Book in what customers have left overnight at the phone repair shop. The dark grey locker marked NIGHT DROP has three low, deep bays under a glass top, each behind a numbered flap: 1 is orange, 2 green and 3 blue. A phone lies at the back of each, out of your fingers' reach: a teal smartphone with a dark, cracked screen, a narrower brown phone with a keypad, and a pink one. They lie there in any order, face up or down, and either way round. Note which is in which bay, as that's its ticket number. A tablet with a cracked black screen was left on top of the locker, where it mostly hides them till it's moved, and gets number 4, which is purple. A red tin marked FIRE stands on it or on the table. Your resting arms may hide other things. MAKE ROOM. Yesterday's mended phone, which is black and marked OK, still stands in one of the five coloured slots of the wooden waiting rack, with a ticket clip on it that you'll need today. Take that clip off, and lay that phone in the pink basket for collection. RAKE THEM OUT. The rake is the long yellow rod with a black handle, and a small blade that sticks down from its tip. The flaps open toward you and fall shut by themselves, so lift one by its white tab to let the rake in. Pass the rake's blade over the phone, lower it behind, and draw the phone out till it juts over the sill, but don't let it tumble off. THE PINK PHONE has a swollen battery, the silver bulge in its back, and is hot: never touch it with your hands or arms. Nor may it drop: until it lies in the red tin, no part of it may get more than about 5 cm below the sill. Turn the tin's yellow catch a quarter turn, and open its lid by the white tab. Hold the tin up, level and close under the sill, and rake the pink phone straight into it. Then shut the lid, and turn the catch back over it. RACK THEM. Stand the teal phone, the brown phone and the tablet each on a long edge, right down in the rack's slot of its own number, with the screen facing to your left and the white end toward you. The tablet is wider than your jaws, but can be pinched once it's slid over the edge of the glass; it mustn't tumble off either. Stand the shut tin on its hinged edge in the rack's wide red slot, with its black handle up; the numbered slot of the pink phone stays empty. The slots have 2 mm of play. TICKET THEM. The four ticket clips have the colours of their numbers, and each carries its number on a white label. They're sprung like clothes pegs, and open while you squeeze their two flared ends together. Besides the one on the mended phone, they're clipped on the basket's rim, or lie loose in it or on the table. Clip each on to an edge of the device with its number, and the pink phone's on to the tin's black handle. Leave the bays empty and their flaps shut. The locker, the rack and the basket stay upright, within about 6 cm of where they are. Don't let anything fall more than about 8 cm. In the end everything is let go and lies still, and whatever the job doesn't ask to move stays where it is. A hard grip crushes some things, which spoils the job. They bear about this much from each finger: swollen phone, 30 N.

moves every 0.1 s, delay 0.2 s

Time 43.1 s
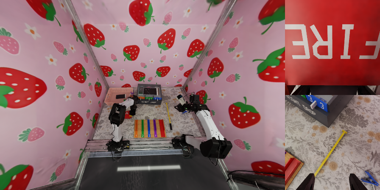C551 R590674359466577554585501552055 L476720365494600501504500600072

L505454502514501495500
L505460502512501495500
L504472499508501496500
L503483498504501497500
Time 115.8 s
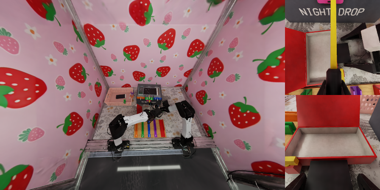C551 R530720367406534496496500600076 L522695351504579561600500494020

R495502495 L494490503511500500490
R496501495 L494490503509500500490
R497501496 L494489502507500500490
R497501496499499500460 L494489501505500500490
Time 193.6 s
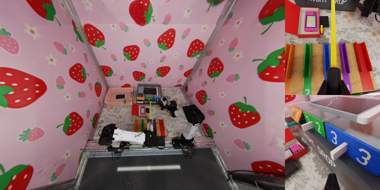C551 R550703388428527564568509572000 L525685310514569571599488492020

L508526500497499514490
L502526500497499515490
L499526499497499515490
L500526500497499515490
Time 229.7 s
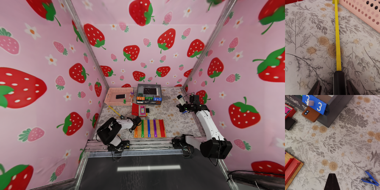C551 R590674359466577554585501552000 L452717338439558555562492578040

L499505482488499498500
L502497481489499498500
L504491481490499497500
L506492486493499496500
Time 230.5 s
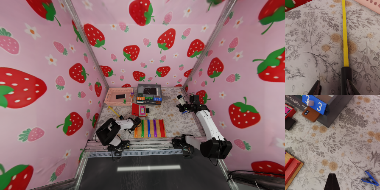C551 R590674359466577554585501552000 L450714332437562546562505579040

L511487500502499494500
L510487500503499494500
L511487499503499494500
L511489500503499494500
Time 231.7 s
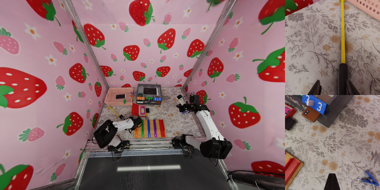C551 R590674359466577554585501552000 L453708332439564546561501579040

hold
hold
hold
R495505506509492500532 L500493505490503498500
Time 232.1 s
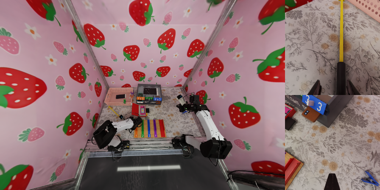C551 R590674359466577554585501552000 L454709332440565546561500579040

R489510512517483500532 L500486509481505496500
R483516515525476500522 L500480513474510492500
R480515517530472499500 L500480512469516492500
R478509521536470497500 L500483509468523490500
R477504524540468496500 L502484508469528489500
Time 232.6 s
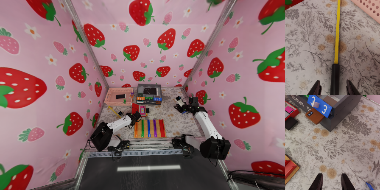C551 R586681361456568558576494564031 L454702337448577537563505578040

R477503525543468495500 L504483508473533486500
R477506524543468494500 L506481510478536484500
R477505522545469493500 L508480512484540482500
R477503521546470492500 L509479514490542482500
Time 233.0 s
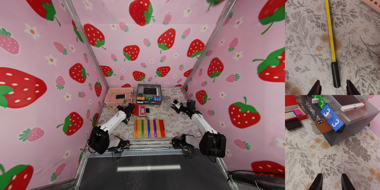C551 R580686368439549563556469577031 L452694341466591525579512560040

R478501519548471492500 L511478516497545483500
R478501517549472491500 L512476519503547483500
R477501515550473491500 L512474521510548485500
R477501513550474490500 L512472524517547487500
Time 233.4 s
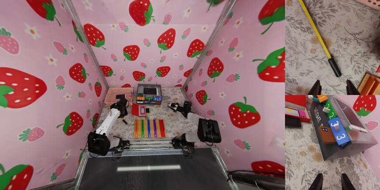C551 R575692376425529559533439572031 L452688344492597525596501529040

R476501510550474490500 L513470526524547491500
R476498511551474490500 L513468530529547493500
R479496510547477491500 L512469530531542497500
R481498506542480492500 L510472529530537500500
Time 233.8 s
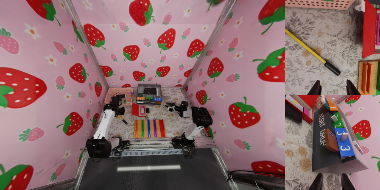C551 R569697382413512548513413547031 L452681347514592536599489490040

R484499500532485494500 L510478524526530502500
R487501497524488495500 L508484520522524502500
R490502496516492496500 L506490516516517501500
R493503496510494497500 L504493514513512500500
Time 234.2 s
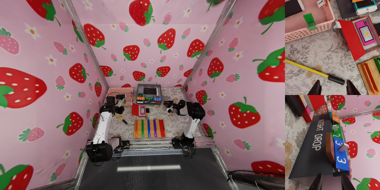C551 R565697385407503536503401515031 L453675352526583549592495461040

R494505496505497499500 L503494513511508500500
R495507495 L502496511509506499500
R495508496 L502496510508504499500
R496507496 L501496510507504499500
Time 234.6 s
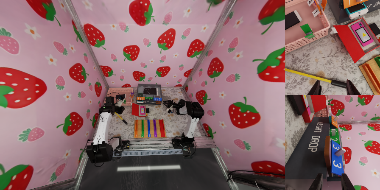C551 R564696385405501533501400504031 L454674353529581551589498454040

R496508496 L502496510507503499500
R497508496497499500500 L501496509506502499500
R498506497 L501497507504502500500
R499504497 L500497504
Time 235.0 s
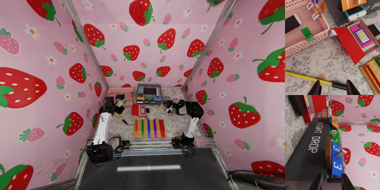C551 R564697385405501532501400504031 L454673354531579553588499452040

R499504498 L500498502
R500503499
hold
hold
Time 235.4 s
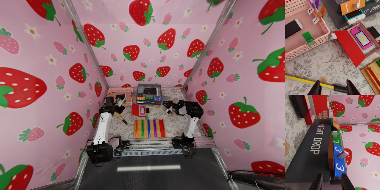C551 R563697384405501532501400506031 L454673356531577555587500451040

hold
hold
hold
hold
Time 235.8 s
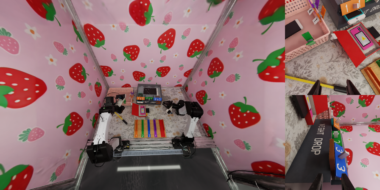C551 R563698384405501531501400506031 L454673356531577555587500451040

R487500501501496500500
R474501502502492500500
R468500504504490500500
R470498506505491500500
R483496506504494500500
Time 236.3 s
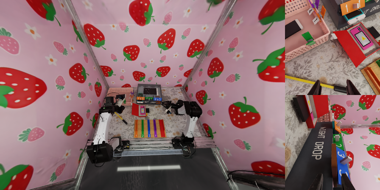C551 R557699384403501525500400506031 L454673356531577555587500451040

R491495505504497500500
R496495504
R498496503
R498496503502500500469
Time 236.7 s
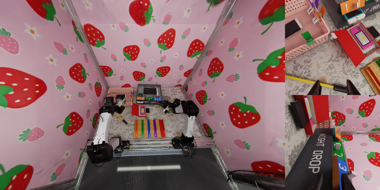C551 R552699385402501520500400503031 L454673355531578555587500451040

R499496503502500500469
R499496503501500500487
R499500502498500500492
R499500502498500500492
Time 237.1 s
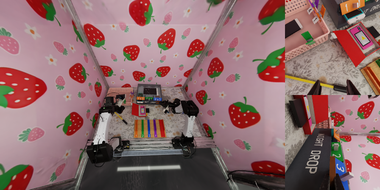C551 R552698385402500520500400500009 L454673355531578555587500451040

R499499502499500500492
R499496494497501500492
R499493487495501500492
R499490479492500501492
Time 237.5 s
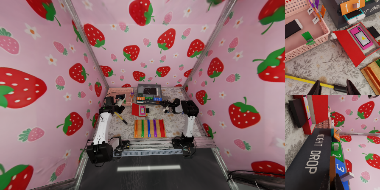C551 R552698385402500519500400500009 L454673355531578555587500451040

R499488475491500501492
R498486475491500501492
R498486475490500501492
R498483472488500501492
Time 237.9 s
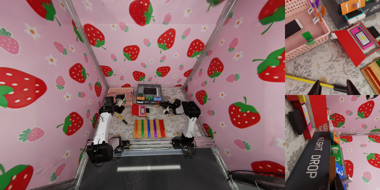C551 R552696378402502520500400507009 L454673355531578555587500451040

R498482469486500502492
R498478466482500502492
R498475466480500502492
R498471468478501502492
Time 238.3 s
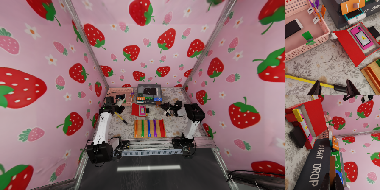C551 R551692369402504519500402521009 L454673355531578555587500451040

R499469470477501502492
R500478481484501501492
R501489490490501501492
R501500497494501500492
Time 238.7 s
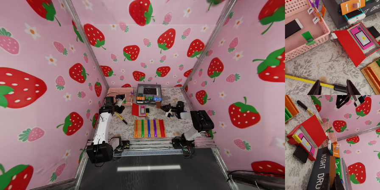C551 R550682359402506517502409540009 L454673355531578555587500451040

hold
R501498499
R500496499
R500495499503500501492
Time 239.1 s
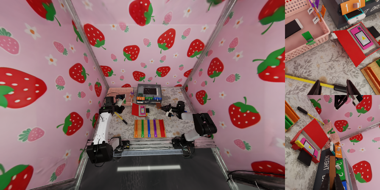C551 R550683359402508517502412548009 L454673355531578555587500451040

R500495500503500501492
R500494500504500501492
R500495500503500500492
R500497500
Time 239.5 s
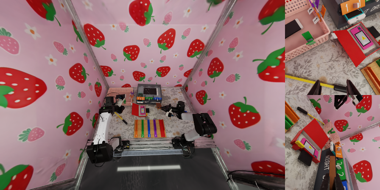C551 R550683359402507518502412547009 L454673355531578555587500451040

R500498500
hold
hold
hold
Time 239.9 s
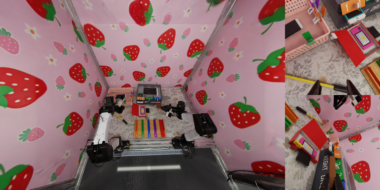C551 R550682359402507518502411546009 L454673355531578555587500451040

R500497490489502500492
R501495481477504500492
R501494473466505499492
R501498471458506499492
R501505470451507498492
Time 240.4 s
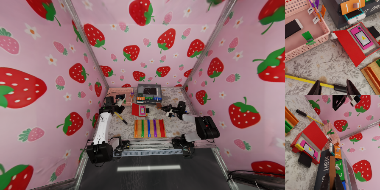C551 R550678354402509519503416554009 L454673355531578555587500451040

R501509470448508497492
R500508472448509497492
R499505474449509496491
R497507479450510495491
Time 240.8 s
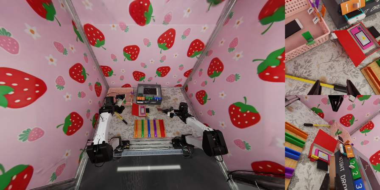C551 R550676344404519520505443582009 L454673355531578555587500451040

R495509482450510494492
R492512487451511492492
R491513491452512491492
R489514496454514489491
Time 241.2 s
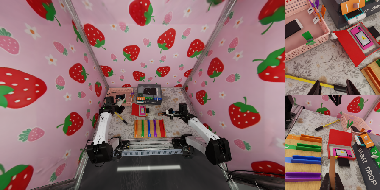C551 R548677338407533515510482598009 L454673355531578555587500451040

R488516499454515488492
R487517501456516486491
R486516502457517485492
R486515502459519483492
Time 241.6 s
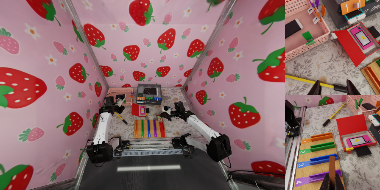C551 R543680336413549507519521596009 L454673355531578555587500451040

R486515502461520481492
R487516501463521479491
R487517502464522478491
R488518501466523475491
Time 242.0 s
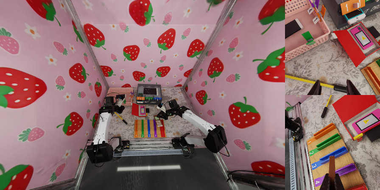C551 R537684335424565498538547580009 L454673355531578555587500451040

R488518500468524474491
R488518500471525472492
R488518499473526470492
R489519499476527468492
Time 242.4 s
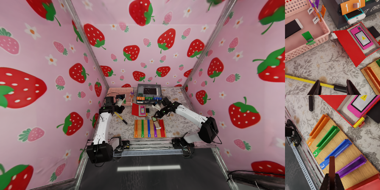C551 R531687336440580490563554556009 L454673355531578555587500451040

R490519499478528467491
R493520498482529465492
R494520497485529464492
R496522497489527464492
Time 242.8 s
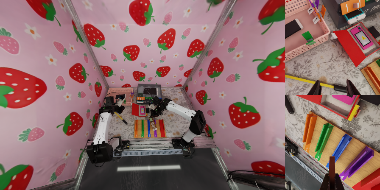C551 R523691336462591485586541530009 L454673355531578555587500451040

R499525496491526464492
R506527497493520470492
R512527497493514476492
R516522497494509483492
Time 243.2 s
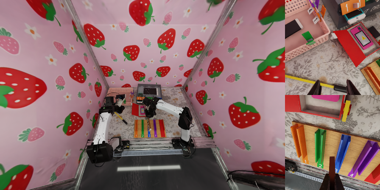C551 R516697336485597483598517509009 L454673355531578555587500451040

R514516498495506487492
R510512498496504491492
R508510499497503492492
R508509499497502493492
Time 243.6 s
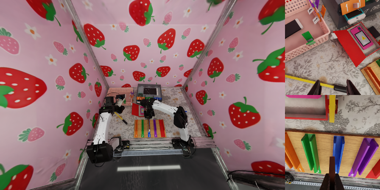C551 R518701336494598481600507503009 L454673355531578555587500451040

R507508498497502493492
R507507498497502494492
R507507498497502494492
R507507498497502494492
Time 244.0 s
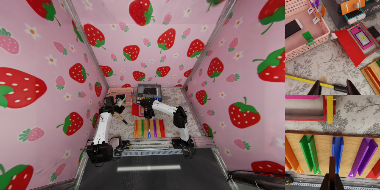C551 R518702336495598481600506502009 L454673355531578555587500451040

R507507498497501495492
R505504498498501496492
R504501499
R502499500
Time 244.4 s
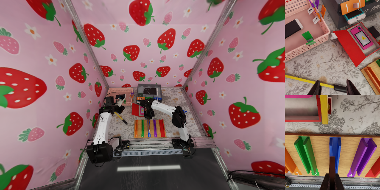C551 R519704335499598479600501501009 L454673355531578555587500451040

hold
hold
hold
hold
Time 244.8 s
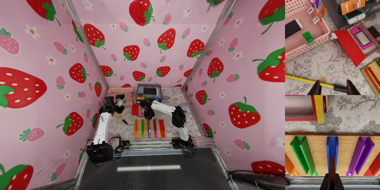C551 R520704335500598479600500500009 L454673355531578555587500451040

R499500501
R499501501
R499503501
R499506501499500499491
R499507501
R499508500
R500508500499500499492
R499508500499500499492
R499510501498500498492
R499512501498500498491
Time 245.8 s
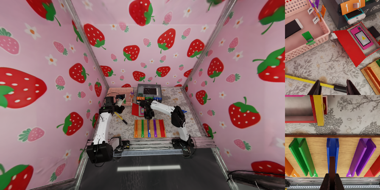C551 R520705335501597478600499500009 L454673355531578555587500451040

R499509501
R499505499
R499502499
R499502500
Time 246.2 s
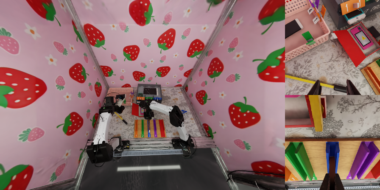C551 R520708335503597476600497501009 L454673355531578555587500451040

R499502500
R499502500
R499502500
R499502500
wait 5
R501504499504500502492
R501506498508500504492
R501505498509500504492
R499495500511500504492
R500500500500500500491
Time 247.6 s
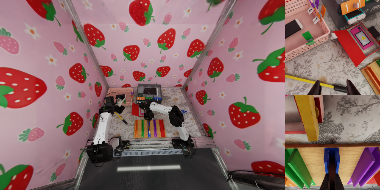C551 R520712335503597477600497500009 L454673355531578555587500451040

R500500500
R498499502
hold
hold
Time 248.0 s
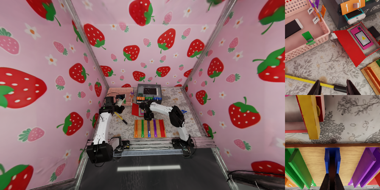C551 R520712335503597478600497500009 L454673355531578555587500451040

hold
R499499500500500500518
R500499500500500500518
R500499500500500500515
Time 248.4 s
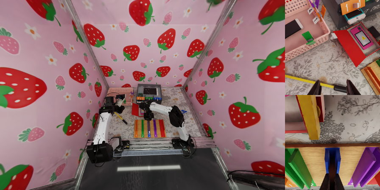C551 R520712335503597477600497500011 L454673355531578555587500451040

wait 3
R499480505504500505500
R499460510508501510500
R499461509508501510500
R498465508507501509500
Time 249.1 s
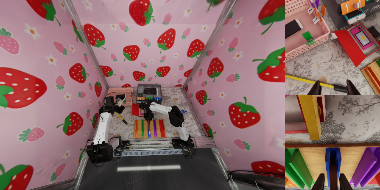C551 R520712335502597478600498499025 L454673355531578555587500451040

R499477504505500506500
R499489501502500503500
R501492500
R501492500
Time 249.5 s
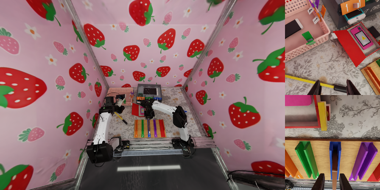C551 R519705337496598482600504498025 L454673355531578555587500451040

R501492500
R501493500
R501495500
hold
R501502499
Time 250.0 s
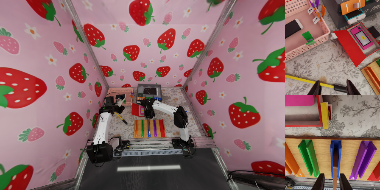C551 R519702337493598484600507498025 L454673355531578555587500451040

R501503499
R501502499
hold
hold
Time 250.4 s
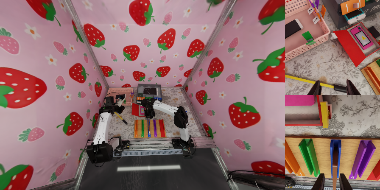C551 R519702337494598484600506498025 L454673355531578555587500451040

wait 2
R499490510505490508506
R499480519509481517506
R499470527515473524500
R496462532519469527500
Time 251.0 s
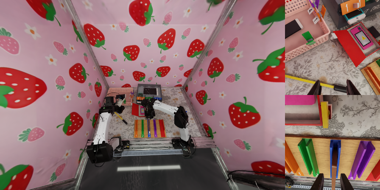C551 R520702338491598484599510505030 L454673355531578555587500451040

R492463533524466527500
R489467532526464526500
R488474530529464523500
R487477529532465521500
